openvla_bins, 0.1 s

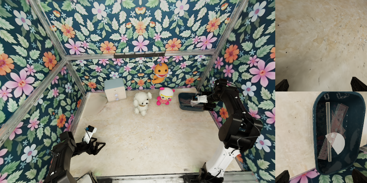R 477 86 816, -5 36 93, 12 -92 36, 91. L -246 325 711, 60 10 79, 79 5 -61, 91. Camera 824, -3 -69 -73

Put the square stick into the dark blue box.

128 128 128 128 128 128 254 128 128 128 128 128 128 254
